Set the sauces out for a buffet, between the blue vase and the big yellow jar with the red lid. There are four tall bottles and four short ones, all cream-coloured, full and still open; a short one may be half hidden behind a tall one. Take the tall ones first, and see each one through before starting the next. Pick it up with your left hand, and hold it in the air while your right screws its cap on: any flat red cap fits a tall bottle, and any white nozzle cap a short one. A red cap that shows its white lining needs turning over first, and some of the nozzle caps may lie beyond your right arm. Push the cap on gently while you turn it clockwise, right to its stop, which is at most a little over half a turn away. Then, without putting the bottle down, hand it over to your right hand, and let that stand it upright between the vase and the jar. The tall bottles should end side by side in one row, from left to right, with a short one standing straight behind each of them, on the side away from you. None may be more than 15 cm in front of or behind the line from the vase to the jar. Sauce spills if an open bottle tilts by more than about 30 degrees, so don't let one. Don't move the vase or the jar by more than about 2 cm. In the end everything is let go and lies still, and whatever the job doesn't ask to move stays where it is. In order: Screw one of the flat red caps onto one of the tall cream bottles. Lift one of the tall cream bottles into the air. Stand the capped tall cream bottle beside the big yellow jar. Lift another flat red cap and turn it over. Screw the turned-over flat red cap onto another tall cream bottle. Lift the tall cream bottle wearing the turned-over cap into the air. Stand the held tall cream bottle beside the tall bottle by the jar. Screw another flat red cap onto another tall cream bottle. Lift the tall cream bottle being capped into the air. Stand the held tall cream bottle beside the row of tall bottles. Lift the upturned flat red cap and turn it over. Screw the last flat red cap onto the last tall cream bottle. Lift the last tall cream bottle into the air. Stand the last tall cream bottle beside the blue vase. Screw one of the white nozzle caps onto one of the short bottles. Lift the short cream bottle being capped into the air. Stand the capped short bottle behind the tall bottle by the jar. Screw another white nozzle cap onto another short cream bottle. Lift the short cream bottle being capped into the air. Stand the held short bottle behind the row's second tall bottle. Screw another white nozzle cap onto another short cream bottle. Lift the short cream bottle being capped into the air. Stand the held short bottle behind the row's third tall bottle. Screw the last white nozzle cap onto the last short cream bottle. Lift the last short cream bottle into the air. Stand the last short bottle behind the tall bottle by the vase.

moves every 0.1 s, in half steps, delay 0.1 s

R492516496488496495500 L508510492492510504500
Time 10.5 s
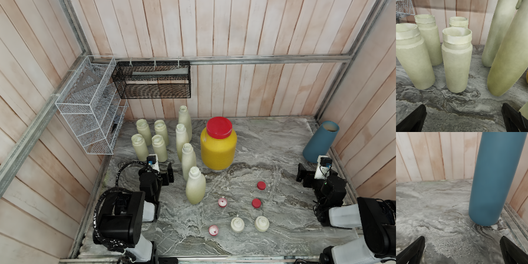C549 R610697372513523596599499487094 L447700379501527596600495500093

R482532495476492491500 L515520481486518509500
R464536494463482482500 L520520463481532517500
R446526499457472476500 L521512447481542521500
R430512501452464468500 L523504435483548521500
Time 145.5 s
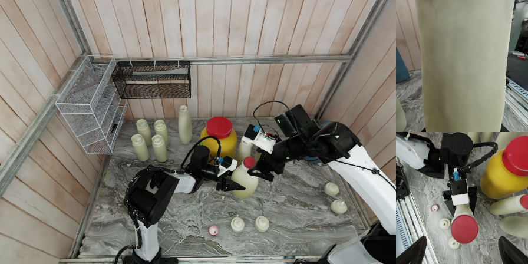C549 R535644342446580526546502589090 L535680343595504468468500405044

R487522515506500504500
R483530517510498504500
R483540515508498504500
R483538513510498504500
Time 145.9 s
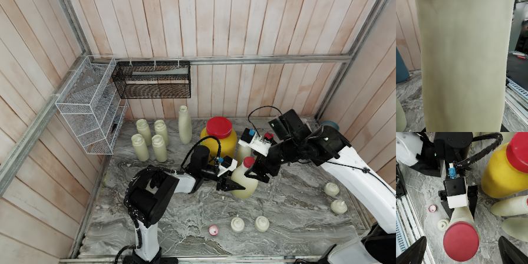C549 R533653344448582524546503589090 L535680343595504468468500405044

R484526511512498503500
R486516507512498503500
R490502502510498504500
R494496500510498504500
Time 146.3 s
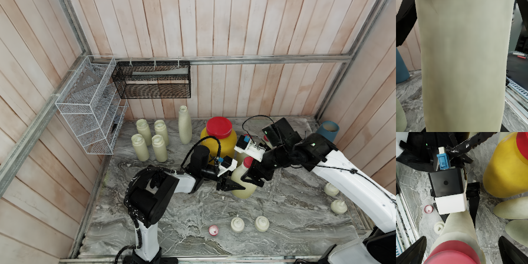C549 R532660346448582524546503589090 L535679343595504468468500405044

R496488498508498502500
R498486496508498502500
R498482496508498502500
R500482496508498502500
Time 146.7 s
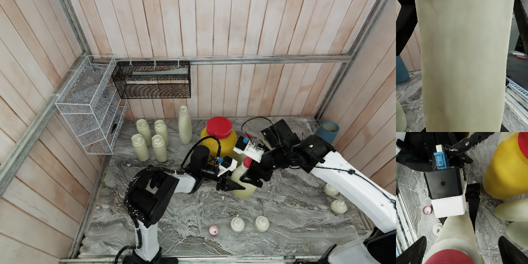C549 R531661346447581524546503589090 L535679343595504468468501405044

R500484494506500502500
R500484494506500502500
R500486494506500500500
R502490498
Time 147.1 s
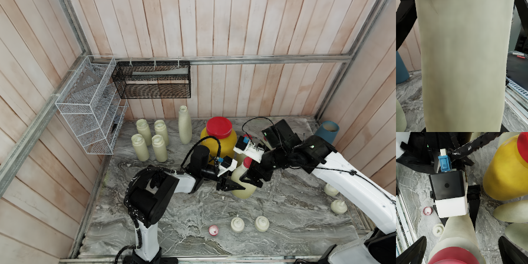C549 R531659345446580525545502589090 L534679343594504468467501405044

R502498502
R502500504
hold
hold
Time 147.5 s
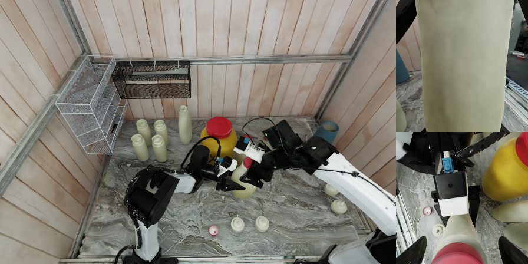C549 R531659345447580527545500589090 L534679343594504467467501405044

hold
hold
R500498500500500502460
R500498500500500502460
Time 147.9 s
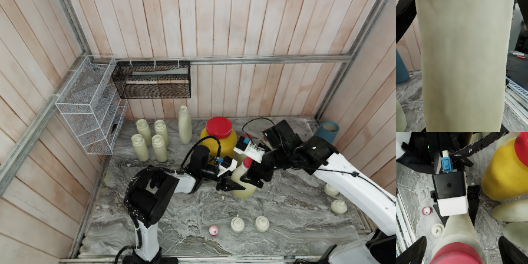C549 R531659345447580527545500589081 L534679343594504467467501405044

R500498500500500502460
R500498500500500502460
R502498504500500500460
R502498502500500500460
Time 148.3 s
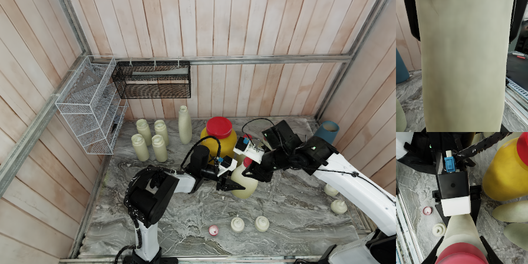C549 R531659345447580526545500589040 L534679343595504468468500405044

R500498502500500500461
R500498502500500500462
R500498502500500500462
R492476506508500508490 L500518498494500504490
R485452513515498515490 L498536498486498511490
R479428517523496523490 L498552496479496515490
R471404521530496531490 L496570496471496519490
R469388524536494536490 L494580494467494524540
R465370526540494540490 L492592494461492528540
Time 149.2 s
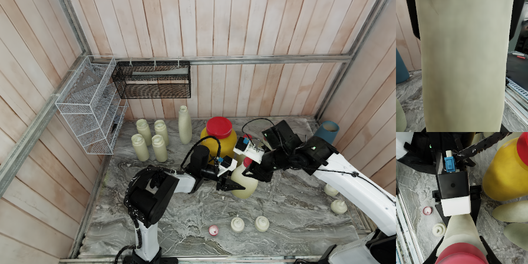C549 R531659345447580526545500590039 L534679343595504468468500405046

R459354530546494546490 L492600492457492530540
R454336534553494552490 L492608492451492532510
R477334525548496546490 L474610493448490535505
R499334516546498542490 L458612494444490537500
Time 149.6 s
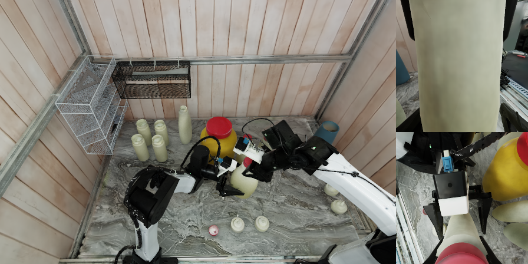C549 R531659345447580526545500590039 L534679343594504467467502406089

R539326522546516540490 L432612499428480544500
R575320528544534538490 L416606502416470550500
R606320539546554536490 L419598486409466556500
R625328552548570534490 L432594469403468559500
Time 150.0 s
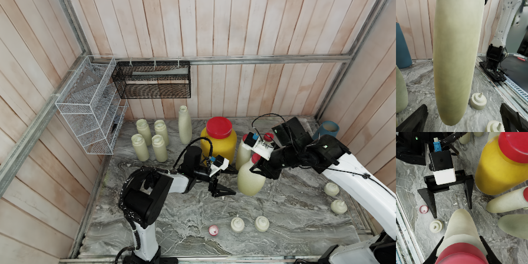C549 R542654347451580535557499582039 L524683346597508476477485404090

R630342570550582532490 L446604453401468565500
R630354586552588532490 L451616442397466571500
R629362600553592529490 L451620440400462577500
R631364610557592529490 L449620438404460583500
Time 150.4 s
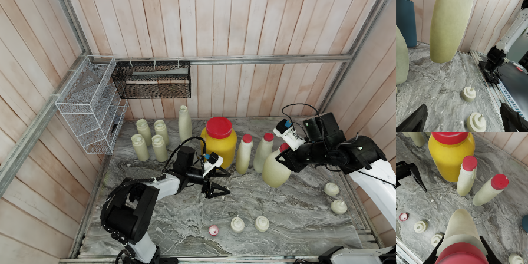C549 R563649353469580552583496556039 L519683344597517483490465407090

R618362628563588529490 L447622432410460588500
R601358649571582527490 L444628423414460594500
R563364677577568528490 L440626417425464602494
R534364699584556530490 L434620417433464605494
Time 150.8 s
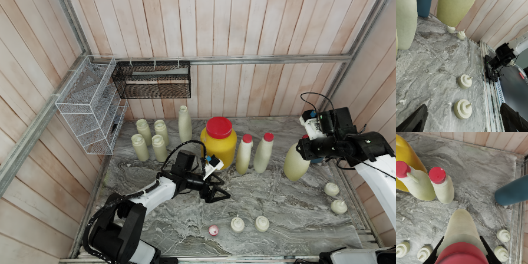C549 R583651363495580560599495516039 L517686339592538492515447417089

R508368706588544532490 L426618415443468611488
R492368703590536532490 L418620412450472617491
R490374669589528528490 L410620410460476622487
R493378637585522522490 L402614413470480626492
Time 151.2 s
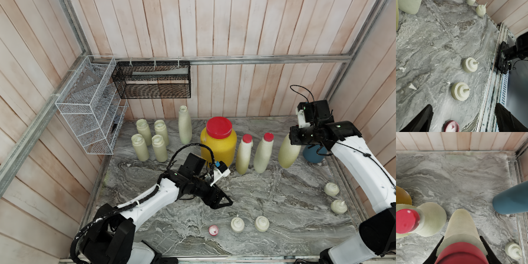C549 R584662384502579562600499497039 L516690332576565496540449424075

R501378600581516516490 L394610415482486627488
R504388578573514513490 L388610421490492629491
R505392568566512509490 L394624429498496622491
R505386564565512509490 L401632437504502616495
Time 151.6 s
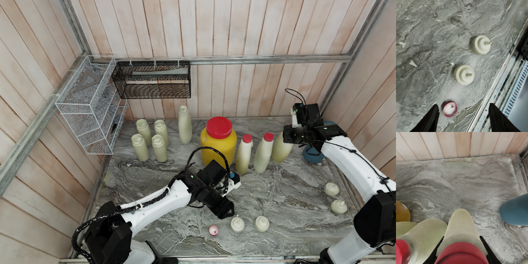C549 R583671390502576565600502494039 L517696323544590501555473421059

R505370566566512509490 L403626447503502600500
R503360570568510509490 L406612456500500586500
R503366566563510509490 L400586471495494570500
R503380560556510507490 L399570477493492562500
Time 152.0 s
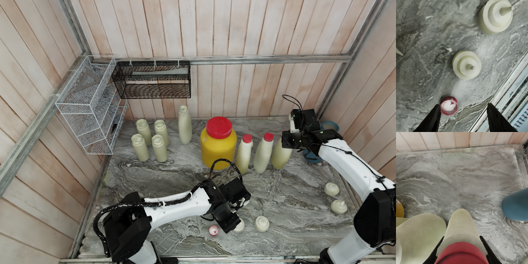C549 R583675389503578563600502493039 L517706317526597503554488417057

R504406548544510506490 L401558479493492556500
R504434540534508504490 L401556477491494555500
R505460530524508503490 L403556475491494555500
R505482522514506501490 L403556473489494555500
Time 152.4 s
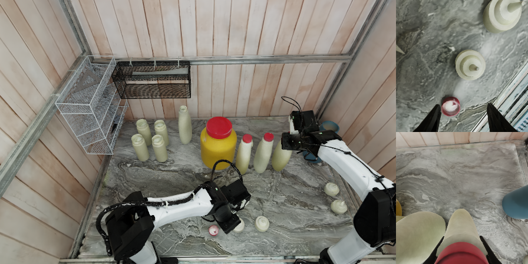C549 R584679387504580559600501493039 L517707318524597505555490417057

R505492516508506502490 L403556473489494555500
R504512504500504500490 L405552473488494551500
R504512506 L411538472490496545500
R504510506 L423522472490498537500
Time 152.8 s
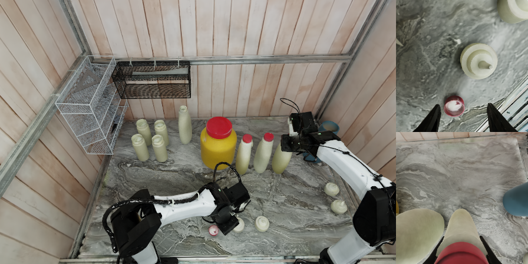C549 R584680387504581559600501493039 L512712317513599505558496419057

R504510506 L441512475489500529500
R504510506 L453506478491500520500
R504510506 L463504480491500516500
R504510506 L471502483493500512500
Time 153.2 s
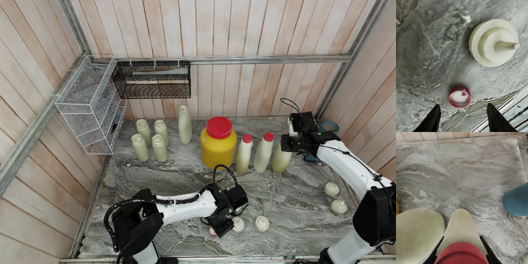C549 R584680387504581559600501493039 L507714316504600503559500419057

R504510506 L481500489494500508500
R504510506 L490500492
R504510506 L498500496
R504510504
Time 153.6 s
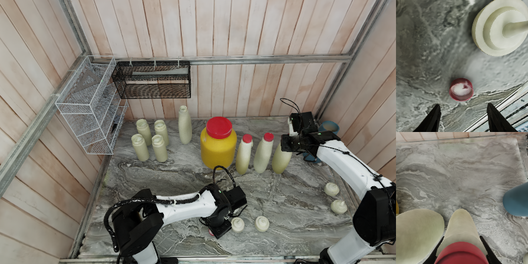C549 R584680387504581559600501492039 L505714314500600501559500419057

R502510504
R502510502
R502510500
R502510500
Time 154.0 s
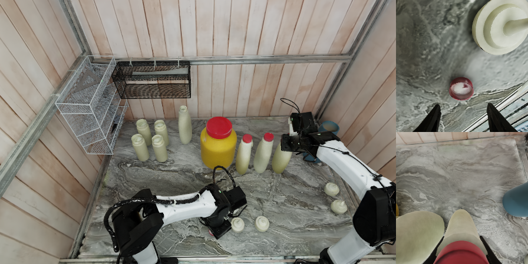C549 R584680388504580560600501491039 L505714314500600501559500419057

R502510500
R502510498
R502510498498500498524
R502510498498500498524
R502510498496500498522
R500506494
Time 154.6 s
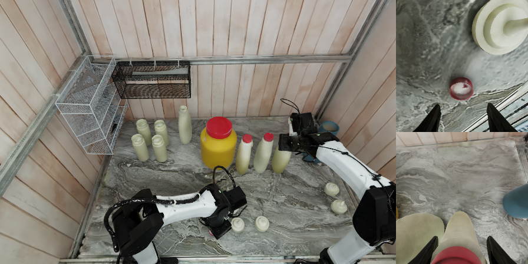C549 R584681389505579561600501491061 L505714314500600501559500419057

R500500492
R500496492
R499490484
R501484476494500498500 L500500502
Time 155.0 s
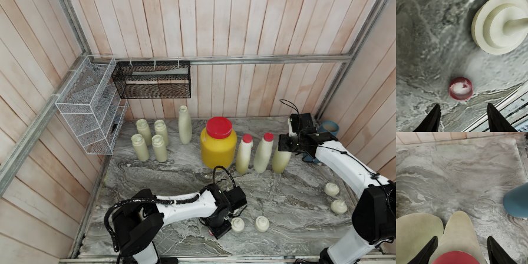C549 R584682389505580560600501490061 L505714314500600500559500419057

R500462466494500498500 L500504502
R498436458 L500506502
R486400465508502510500 L498510502
R474376467519502521500 L498512502
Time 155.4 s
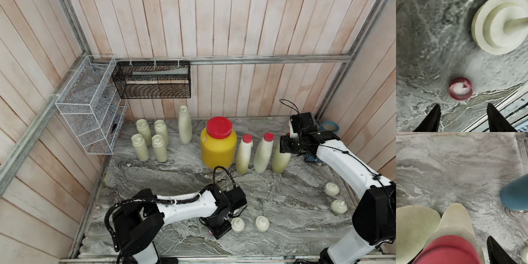C549 R585679385506583556599500489061 L505714314500600500559500419057

R450372454535504552500 L496516502
R431380439544504580500 L494516502
R414406424549496600500 L496516504
R404422427549488612500 L496516504
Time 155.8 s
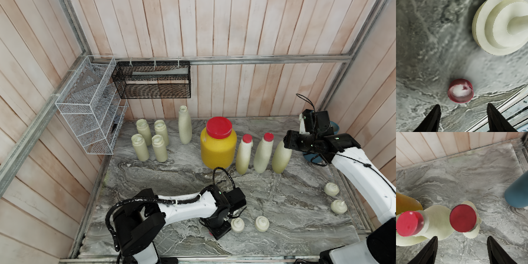C549 R581664377493573568596523486061 L505716314500600500559500419057

R399442443547474610500 L496516504500498498500
R398448455547464604500 L496518502
R404454463545456594500 L498516504
R406456458542450586500 L498516504
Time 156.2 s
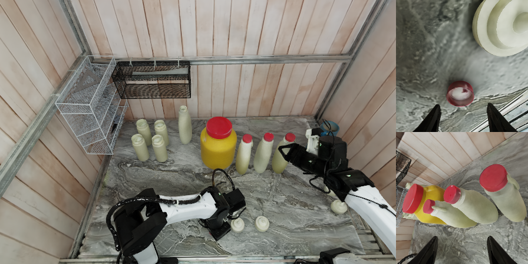C549 R569665365455545577571571500061 L504718314500600500559500419057

R412456452538446580500 L498516504
R417458444534444574500 L496516504
R425460436525444569500 L496516504
R429468431517442563500 L496518504
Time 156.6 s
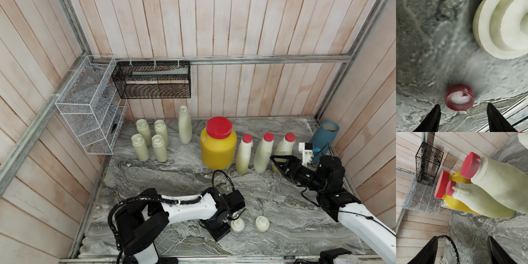C549 R558670359429519568538591515061 L504719314500600500559500419057

R434480425507440558500 L496518504
R438488419500438552500 L498518506
R446496416494440544500 L498516506
R450500416492444536500 L498514506
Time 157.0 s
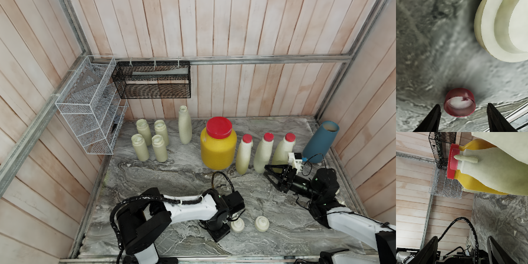C549 R551676351413503550509599510061 L504721314500600500559500419057

R456500424491450528500 L496512504
R463500432493456520500 L494512504
R475496447499468514500 L494510504
R482496457502476508500 L494510504
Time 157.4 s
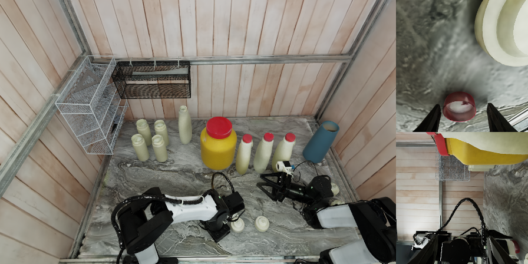C549 R546680345406497534496600499061 L504723313501600500559499419057

R486492467506482506500 L494508504
R489492473506486504500 L496506504
R491494476506490502500 L494506504
R493494478506490500500 L494504504
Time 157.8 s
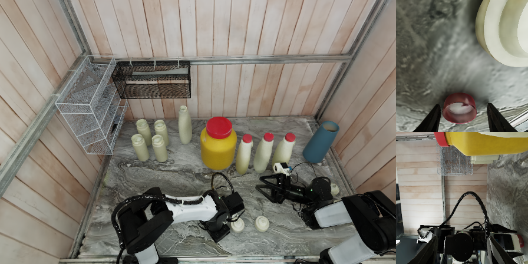C549 R545679343405494530494600498061 L504723314501600500559499419057

R493496478506492500500 L496504502
R493498478506492500500
R493496482506494500500
R495496488506496500500
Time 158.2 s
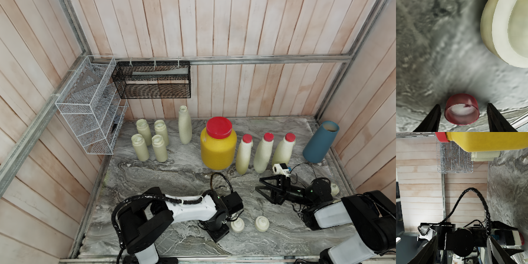C549 R544680341404494528493600499061 L504723314501600500559499420057

R498496496
R500496498
hold
hold
